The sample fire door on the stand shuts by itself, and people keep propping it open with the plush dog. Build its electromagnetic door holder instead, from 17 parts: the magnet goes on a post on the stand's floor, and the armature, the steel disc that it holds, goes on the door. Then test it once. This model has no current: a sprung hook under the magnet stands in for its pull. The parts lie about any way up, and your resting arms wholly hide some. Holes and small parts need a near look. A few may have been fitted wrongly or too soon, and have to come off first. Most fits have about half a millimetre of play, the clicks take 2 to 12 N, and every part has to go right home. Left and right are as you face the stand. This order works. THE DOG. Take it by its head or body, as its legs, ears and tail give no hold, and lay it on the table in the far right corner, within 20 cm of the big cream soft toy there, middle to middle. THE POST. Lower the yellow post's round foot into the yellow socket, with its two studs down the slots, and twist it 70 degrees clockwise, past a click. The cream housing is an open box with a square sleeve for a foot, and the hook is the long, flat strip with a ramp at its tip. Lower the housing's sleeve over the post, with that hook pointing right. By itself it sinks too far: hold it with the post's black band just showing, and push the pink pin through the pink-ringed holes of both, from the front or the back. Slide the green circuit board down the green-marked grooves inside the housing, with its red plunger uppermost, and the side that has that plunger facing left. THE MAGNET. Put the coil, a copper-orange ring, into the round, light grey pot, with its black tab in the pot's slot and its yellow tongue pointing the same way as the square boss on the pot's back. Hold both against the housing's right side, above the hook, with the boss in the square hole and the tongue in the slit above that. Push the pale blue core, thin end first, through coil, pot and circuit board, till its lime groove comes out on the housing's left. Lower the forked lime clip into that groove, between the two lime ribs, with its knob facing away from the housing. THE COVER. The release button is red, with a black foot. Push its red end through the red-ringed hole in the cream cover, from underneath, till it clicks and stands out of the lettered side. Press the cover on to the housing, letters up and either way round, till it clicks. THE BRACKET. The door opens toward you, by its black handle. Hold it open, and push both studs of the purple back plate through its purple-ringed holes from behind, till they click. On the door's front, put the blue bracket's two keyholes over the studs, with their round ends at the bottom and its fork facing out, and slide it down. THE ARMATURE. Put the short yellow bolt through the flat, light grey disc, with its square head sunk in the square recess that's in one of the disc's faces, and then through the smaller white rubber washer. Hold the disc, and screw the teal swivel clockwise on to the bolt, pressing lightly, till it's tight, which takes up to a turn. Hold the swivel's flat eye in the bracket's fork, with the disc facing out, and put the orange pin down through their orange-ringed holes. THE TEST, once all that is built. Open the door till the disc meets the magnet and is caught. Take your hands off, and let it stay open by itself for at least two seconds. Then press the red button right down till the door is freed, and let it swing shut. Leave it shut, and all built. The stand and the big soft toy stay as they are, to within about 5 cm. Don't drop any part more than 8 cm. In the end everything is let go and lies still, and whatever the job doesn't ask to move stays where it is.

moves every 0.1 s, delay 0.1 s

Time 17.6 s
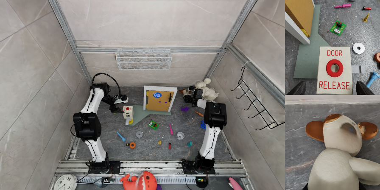C550 R607717427493568573600505506050 L468675368569572497492503400071

R512506510506505495490 L502500496497500499500
R512507509506505495490 L502500498
R512507509505505495490 L502499500
R510506508505505495490
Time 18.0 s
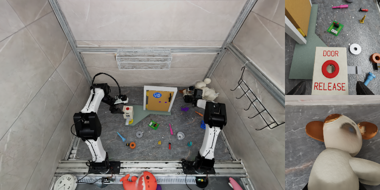C550 R608718427494567574600504505050 L469676367570572494492500400071

R508501508505504496490
R506495508505503497490
R505492507505502498490
R502493505503501499490
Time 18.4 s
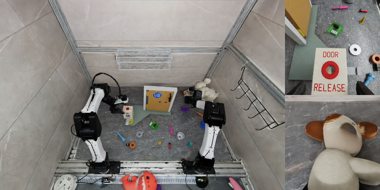C550 R610720428499566575600500501050 L469676367570571494492500400071

R500496503
R499498501
hold
hold
R499499500500499501532
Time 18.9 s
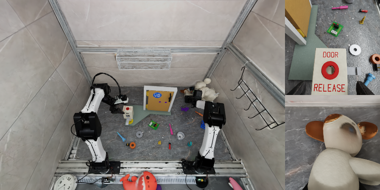C550 R611719429500564577600499500050 L469676367570571494492500400071

R500499500500499501532
R499499500500499501528
R498499500
R497499500
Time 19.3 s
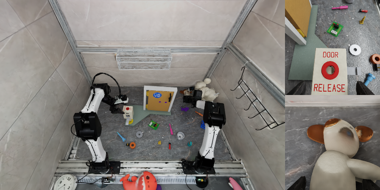C550 R611719429500564577600499500080 L469676367570571494492500400071

hold
hold
hold
hold
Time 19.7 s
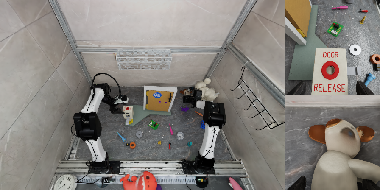C550 R610719429499564577600500501080 L469676367570571494492500400071

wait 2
R504493494499501500500
R508487488498501500500
R506479482498500500500
R505470477498499499500
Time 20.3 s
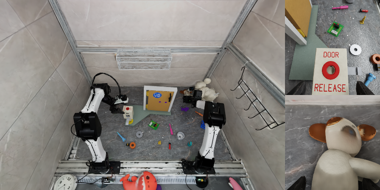C550 R610719428499565576600500501080 L469676367570571494492500400071

R502462475
R500461475
R493471467497499498460
R488483458493499498460
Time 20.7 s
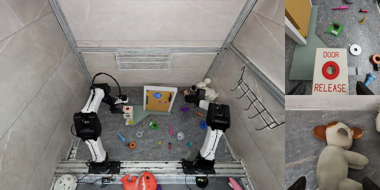C550 R611710422499565576600500502072 L469676367570571494492500400071

R489492464492500498472
R489497462491501498493
R486500459490502499500
R483504450488502500500
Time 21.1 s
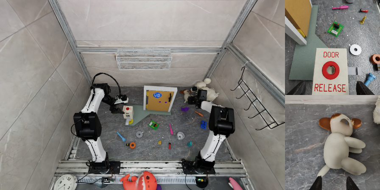C550 R608706413499569572600500502036 L469676367570571494492500400071

R482501449487503499500
R483500449487503499500
R482501449487503498500
R489504460489503499500
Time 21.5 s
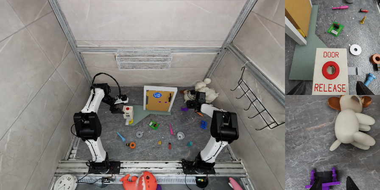C550 R602706400498576565600500503036 L469676367570571494492500400071

R489506459488503498500
R488507456487503498500
R483507447486502498500
R488504458489502498500
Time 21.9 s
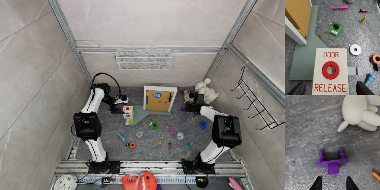C550 R597706390499582557600500502036 L469676367570571494492500400071

R488503458488503498500
R488506456487503498500
R483508447484503498500
R481507444483503498500
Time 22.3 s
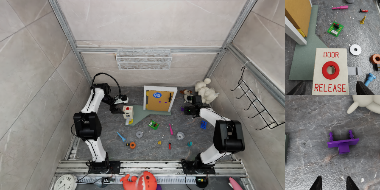C550 R591706380499587550600500503036 L469676367570571494492500400071

R481506443482503498500
R482507443482503497500
R480506443481503497500
R478504445481504497500
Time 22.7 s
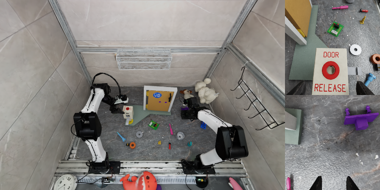C550 R583705368498592539600501504036 L469676367570571494492500400071

R480502450482504497500
R480501452482504497500
R480500455482504498500
R477500456481503498500
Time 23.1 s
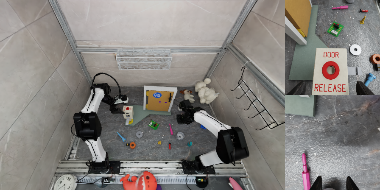C550 R573706356497597525600501504036 L469676367570571494492500400071

R486501464485503498500
R482503466484502498500
R480506468483501498500
R476506469483499498500
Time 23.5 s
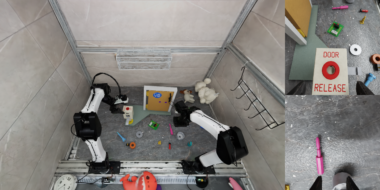C550 R565705349497599515600503504036 L469676367570571494492500400071

R484505474486500498500
R493510479489501497500
R499514484492501496500
R499517486493499495500
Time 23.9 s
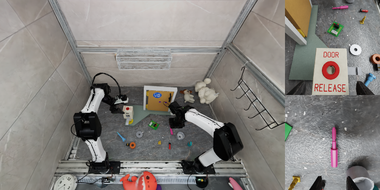C550 R558706345496600506600504506036 L469676367570571494492500400071

R499518487494499496500
R502516488494499496500
R506516487494500495500
R508517486494500495500
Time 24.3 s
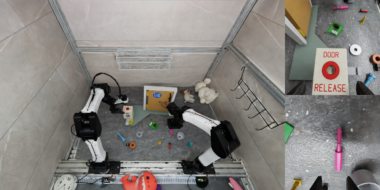C550 R556708346496600506600504507036 L469676367570571494492500400071

R509518485494500494500
R510518485494499494500
R510517486495499494500
R510514486495499494500
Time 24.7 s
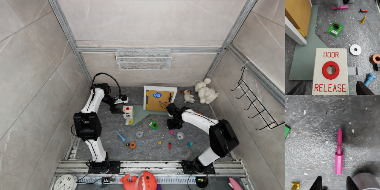C550 R556711345496600505600504507036 L469676367570571494492500400071

R510512486495500494500
R509510486495500494500
R510510485494499494500
R510510485494499494500
